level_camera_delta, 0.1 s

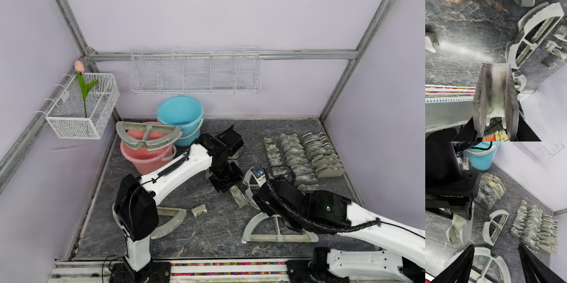R 167 618 324, -19 63 75, 80 -34 50, 67. L 76 694 352, 39 91 -12, 83 -28 49, 32. Camera 864, 0 77 64, 100 0 0

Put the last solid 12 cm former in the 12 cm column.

R488497489507485499501 L523477517498491486468
